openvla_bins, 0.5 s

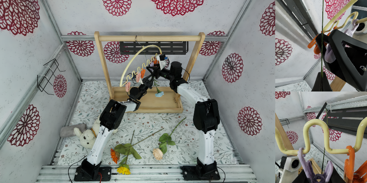R 79 -162 879, -84 -41 36, 54 -52 66, 29. L 103 -110 906, 60 -80 6, 30 15 -94, 1. Camera 891, 0 -64 -77

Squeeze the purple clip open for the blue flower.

114 128 132 128 128 128 74 112 121 135 128 128 128 0
